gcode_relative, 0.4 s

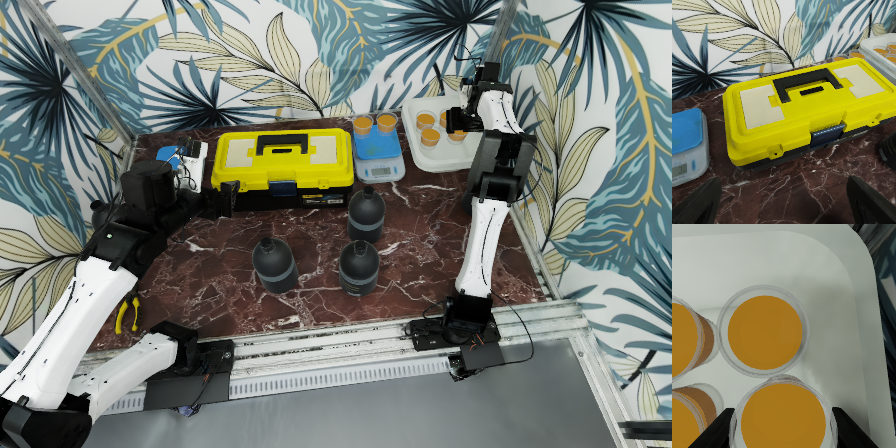R 570 -462 82, 48 -4 -88, -7 -100 1, 63. L 289 184 279, 82 -33 -47, -38 -93 0, 86. Camera -181 -28 852, 51 -4 -86, -10 -99 -2

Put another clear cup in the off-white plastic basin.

T1 G91 G1 X-0.9 Y-0.2 Z-0.9 A0.0 B0.0 C0.0 S58.7
